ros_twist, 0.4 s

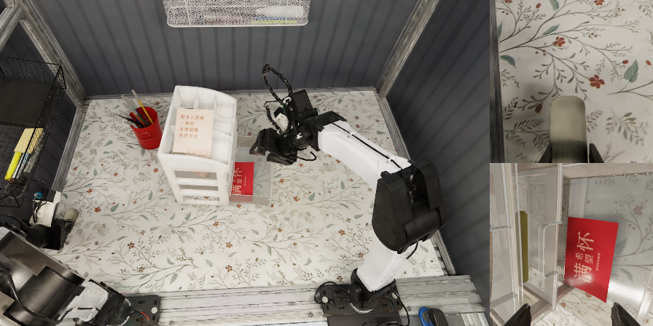R 369 -77 147, 22 58 -78, -3 -80 -60, 58. L 223 472 66, 62 -10 -78, -19 -98 -2, 28. Camera -94 -2 851, 53 -3 -85, -5 -100 0

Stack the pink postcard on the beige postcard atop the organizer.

right_twist: {linear: {x: -0.011, y: 0.043, z: -0.032}, angular: {x: -0.27, y: 0.03, z: 0.02}}
right_gripper: {position: 0.058}
left_twist: {linear: {x: 0.000, y: 0.000, z: 0.000}, angular: {x: 0.00, y: 0.00, z: 0.00}}
left_gripper: {position: 0.000}
